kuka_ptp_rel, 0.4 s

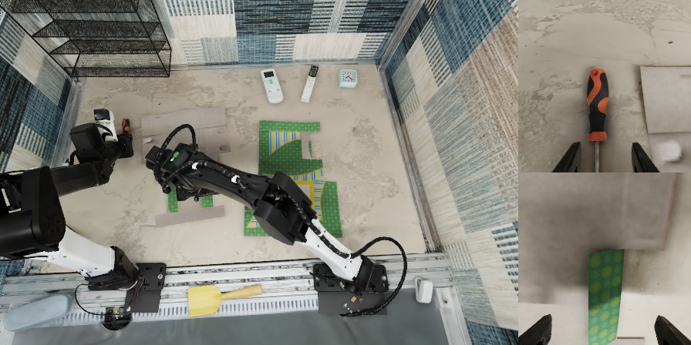R joints 63 140 125 -73 9 52, 241 111 37, 12 -5 -99, 18 -98 7, 83. L joints 13 98 38 21 7 3, 411 384 40, 77 7 -64, 11 -99 3, 40. Camera -11 -49 807, 37 0 -93, 1 -100 1

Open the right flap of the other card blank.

R: PTP_REL {A1 -0.01, A2 -0.17, A3 0.26, A4 -0.58, A5 -0.25, A6 0.10}
R: GRIP(83.7)
L: PTP_REL {A1 -3.61, A2 -11.00, A3 1.99, A4 -30.29, A5 11.74, A6 -7.12}
L: GRIP(25.2)
